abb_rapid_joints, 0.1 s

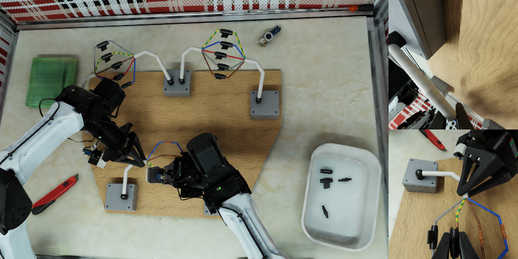R joints 29 80 38 -8 -37 -50, 249 -57 109, 18 77 -61, 98 -7 20, 10. L joints -28 128 101 -77 43 -118, 283 25 85, -48 -51 -71, 85 -5 -53, 10. Camera 123 -238 942, 26 14 -95, 0 -99 -14
T_ROB_R: MoveAbsJ [28.5,80.4,38.1,-7.7,-36.9,-50.4], vmax, fine, tool0;
T_ROB_R: g_MoveTo 10.3;
T_ROB_L: MoveAbsJ [-27.9,128.3,101.0,-77.3,42.6,-118.3], vmax, fine, tool0;
T_ROB_L: g_MoveTo 9.9;

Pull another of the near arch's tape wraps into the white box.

T_ROB_R: MoveAbsJ [24.5,73.1,38.9,-19.4,-36.8,-53.9], vmax, fine, tool0;
T_ROB_R: g_MoveTo 0.0;
T_ROB_L: g_MoveTo 0.0;
